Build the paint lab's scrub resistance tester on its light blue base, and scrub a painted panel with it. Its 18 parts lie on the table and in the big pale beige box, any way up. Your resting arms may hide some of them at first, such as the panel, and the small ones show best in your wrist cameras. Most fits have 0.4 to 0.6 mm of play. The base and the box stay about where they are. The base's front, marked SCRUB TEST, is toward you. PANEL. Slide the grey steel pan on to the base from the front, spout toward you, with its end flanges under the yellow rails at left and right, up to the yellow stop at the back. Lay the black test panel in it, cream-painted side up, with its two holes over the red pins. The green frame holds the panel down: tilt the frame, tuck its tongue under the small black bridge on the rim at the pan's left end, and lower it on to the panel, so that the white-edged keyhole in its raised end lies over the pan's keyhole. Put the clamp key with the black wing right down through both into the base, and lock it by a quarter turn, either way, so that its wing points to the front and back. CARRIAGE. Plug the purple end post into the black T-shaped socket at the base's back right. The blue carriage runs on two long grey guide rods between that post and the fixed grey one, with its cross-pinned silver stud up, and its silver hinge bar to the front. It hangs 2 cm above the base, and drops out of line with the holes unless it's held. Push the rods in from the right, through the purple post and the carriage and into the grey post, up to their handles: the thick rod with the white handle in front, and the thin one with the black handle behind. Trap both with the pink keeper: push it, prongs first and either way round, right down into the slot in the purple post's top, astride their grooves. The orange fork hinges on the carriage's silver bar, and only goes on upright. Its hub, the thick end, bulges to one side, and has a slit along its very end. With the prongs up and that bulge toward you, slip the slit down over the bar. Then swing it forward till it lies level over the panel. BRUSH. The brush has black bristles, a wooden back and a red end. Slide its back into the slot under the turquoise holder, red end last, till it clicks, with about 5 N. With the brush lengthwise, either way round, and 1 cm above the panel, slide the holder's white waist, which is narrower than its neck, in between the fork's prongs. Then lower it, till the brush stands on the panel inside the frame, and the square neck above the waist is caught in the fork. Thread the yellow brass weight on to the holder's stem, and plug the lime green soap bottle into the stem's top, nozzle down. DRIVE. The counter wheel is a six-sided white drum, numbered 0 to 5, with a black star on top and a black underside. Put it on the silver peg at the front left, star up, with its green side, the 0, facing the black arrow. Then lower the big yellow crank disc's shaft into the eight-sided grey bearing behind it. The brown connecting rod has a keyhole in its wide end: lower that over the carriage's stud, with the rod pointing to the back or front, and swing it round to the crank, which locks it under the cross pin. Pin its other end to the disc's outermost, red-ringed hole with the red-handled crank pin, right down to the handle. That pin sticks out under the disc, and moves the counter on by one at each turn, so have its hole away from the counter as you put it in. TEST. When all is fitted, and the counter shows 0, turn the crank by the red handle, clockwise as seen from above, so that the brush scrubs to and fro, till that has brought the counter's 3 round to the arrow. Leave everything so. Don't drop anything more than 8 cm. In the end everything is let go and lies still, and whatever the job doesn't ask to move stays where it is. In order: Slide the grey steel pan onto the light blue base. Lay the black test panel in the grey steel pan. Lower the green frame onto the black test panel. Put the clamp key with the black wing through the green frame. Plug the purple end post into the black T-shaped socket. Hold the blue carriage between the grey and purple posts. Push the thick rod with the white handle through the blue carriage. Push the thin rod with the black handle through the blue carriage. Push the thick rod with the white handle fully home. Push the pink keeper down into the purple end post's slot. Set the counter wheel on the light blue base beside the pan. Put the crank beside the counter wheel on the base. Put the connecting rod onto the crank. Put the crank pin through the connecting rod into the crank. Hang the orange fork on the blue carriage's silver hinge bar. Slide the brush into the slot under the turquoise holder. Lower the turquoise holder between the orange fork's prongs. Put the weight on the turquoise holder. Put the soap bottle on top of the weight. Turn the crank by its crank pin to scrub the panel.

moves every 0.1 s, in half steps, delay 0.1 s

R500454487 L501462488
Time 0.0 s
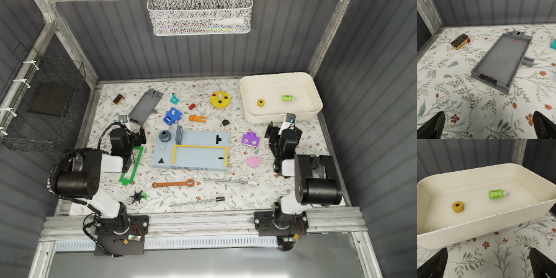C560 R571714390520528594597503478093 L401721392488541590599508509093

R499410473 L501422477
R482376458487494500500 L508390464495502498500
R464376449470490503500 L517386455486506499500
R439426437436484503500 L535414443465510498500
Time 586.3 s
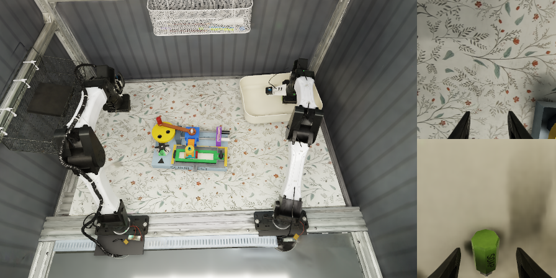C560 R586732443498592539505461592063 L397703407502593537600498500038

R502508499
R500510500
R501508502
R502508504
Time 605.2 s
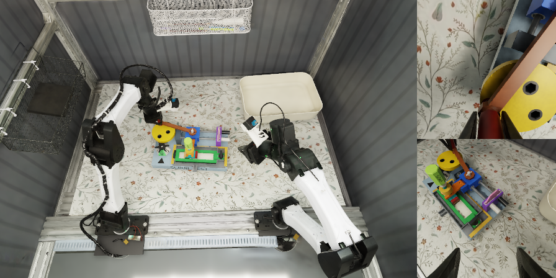C560 R524686353446562557573500568064 L438711396520598503525498403029

L487512500498500510500
L482520500498500513500
L482522500496500514500
L482516500498498513500
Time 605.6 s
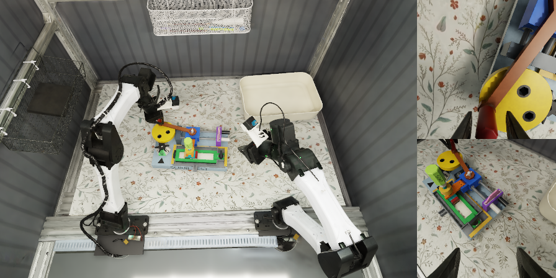C560 R524686353446562557573500568064 L439709396524597505524499403034

L487510500496498509500
L491510500497498506500
L493510499496500505500
L494516497494500506500
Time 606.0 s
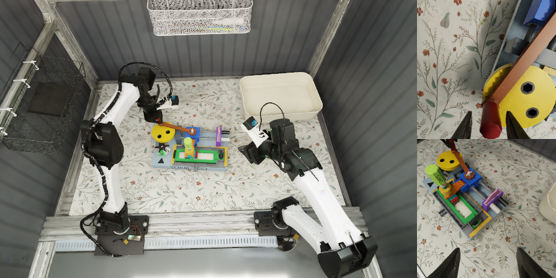C560 R524686353446562557573500568064 L438708397521598506525501403034

L494516497494500506500
L495516496493500504500
L494518494493500504500
L495518496493500504500
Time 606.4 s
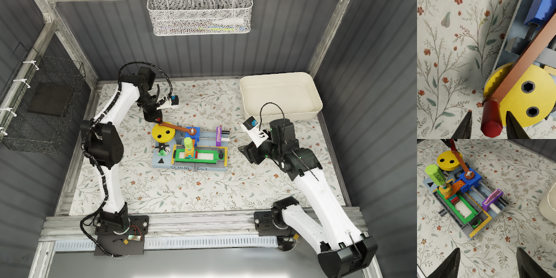C560 R524686353446562557573500568064 L438708397521598506525501403034

L497514495495500503500
L498508496
hold
hold
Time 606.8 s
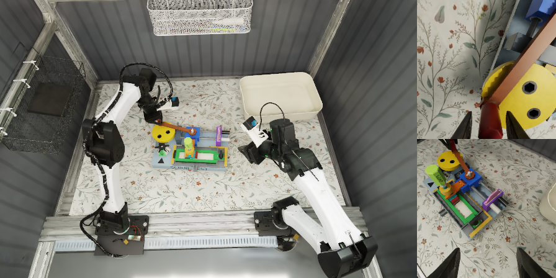C560 R524686353446562557573500568064 L437710396519598503525498403034

hold
L500500500500500500466
L500500500500500500466
L500500500500500500480
L500500500500500500480
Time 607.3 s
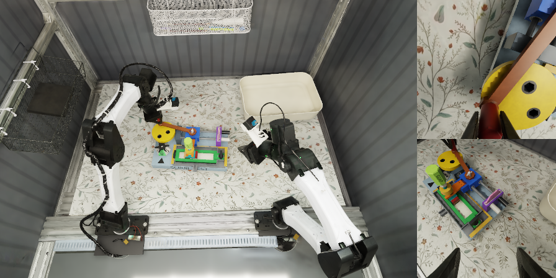C560 R524686353446562557573500568064 L437710396519598503525498403020

L500500500500500500480
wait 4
L533492514511506483490
L565484529522514465490
L575486521517514464490
L579486512510514468490
L588490499498512471490
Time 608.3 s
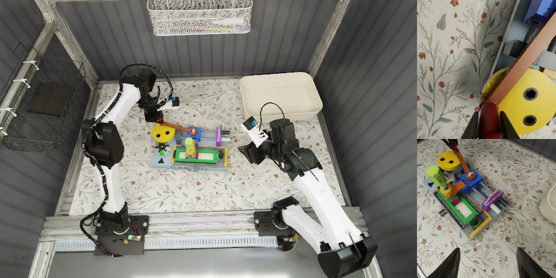C560 R524686353446562557573500568064 L439710396523597505524499403020

L597492487490512473490
L600496471485512476490
L596500455477508478490
L585502443474504482490
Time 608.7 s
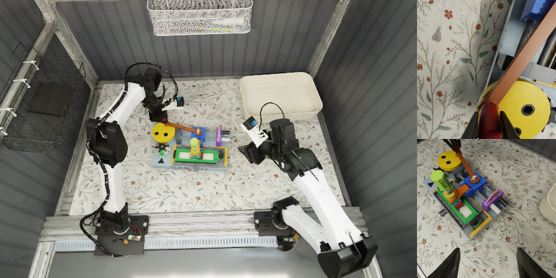C560 R524686353446562557573500568064 L445710395524597502519497402020

L575504433470502486490
L561506422468498492490
L547508414466496496490
L528510408467494502490
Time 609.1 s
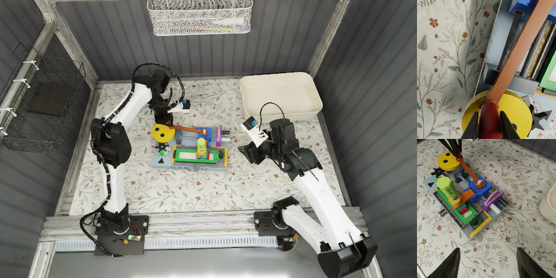C560 R524686353446562557573500568064 L450710392521598497520493402020

L516512398466494504490
L502514388467494511490
L484516389467494515490
L465516396471492518490
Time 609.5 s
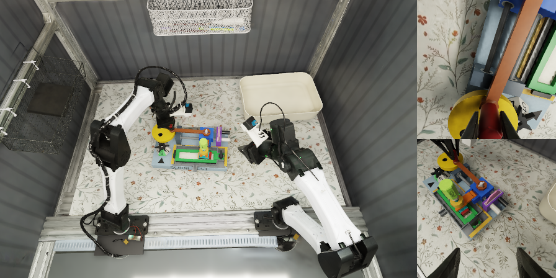C560 R524686353446562557573500568064 L451710387519598497521493403020

L448518403474490523490
L435518412477490526490
L423516423482488530490
L415516439486488530490
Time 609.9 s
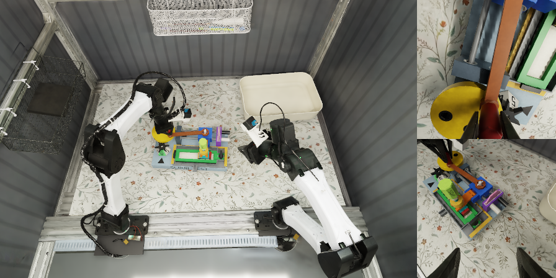C560 R524686353446562557573500568064 L449710381516599498523495403020

L406514451493488529490
L399512468497488529490
L391510483504488529490
L395506506511488528490
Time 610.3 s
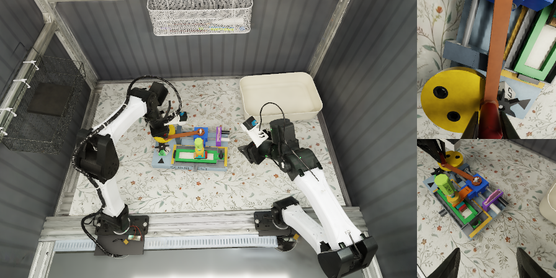C560 R524686353446562557573500568064 L444710377515599501526497403020

L396502526519490526490
L400498546524492524490
L408496565531492520490
L422492578535494515490
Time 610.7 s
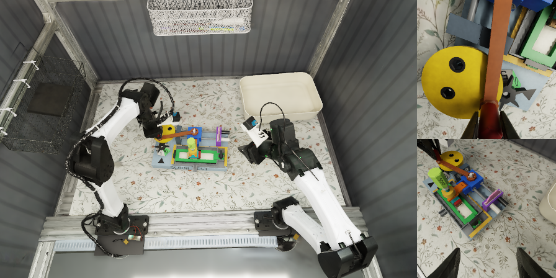C560 R524686353446562557573500568064 L437710378515599503527499404020

L437488590540496511490
L459486597539500504490
L476484604538502500490
L491482611537504494490
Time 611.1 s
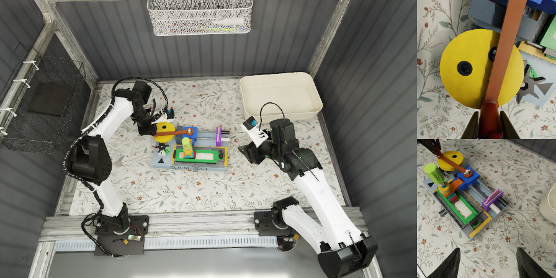C560 R524686353446562557573500568064 L432710382515599507527503404020

L508480616536506487490
L529480614534508482490
L546480607531510477490
L565482597527512474490
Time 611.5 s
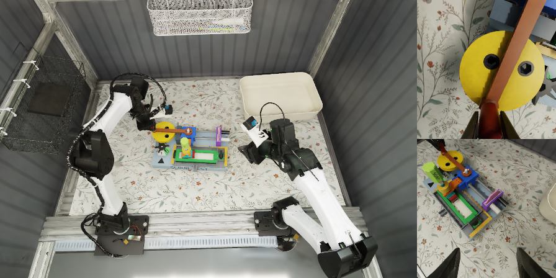C560 R524686353446562557573500568064 L431710389518598508525503403020

L578482583521512471490
L588484564514512470490
L601486548508514468490
L605488528502514470490
